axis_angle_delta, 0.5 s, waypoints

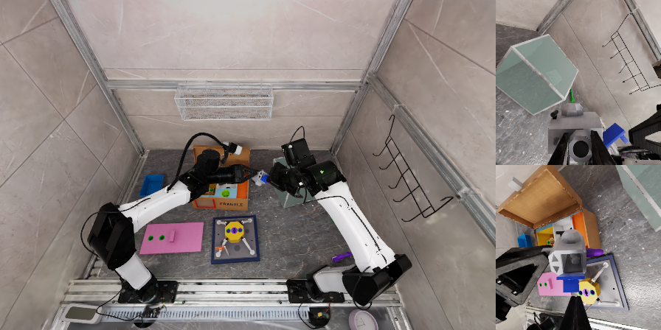R 290 -140 324, 49 39 -78, -22 -81 -54, 0. L 345 -74 293, 29 -92 -26, -51 -38 77, 20. Camera -131 -48 905, 65 -1 -76, 0 -100 1

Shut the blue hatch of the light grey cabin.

right position: 0.1 -0.2 0.3; rotation: -0.15 -0.71 -0.69 1.4; gripper: 0.1
left position: -0.4 -0.3 -0.6; rotation: 0.36 0.65 -0.66 1.6; gripper: 0.0
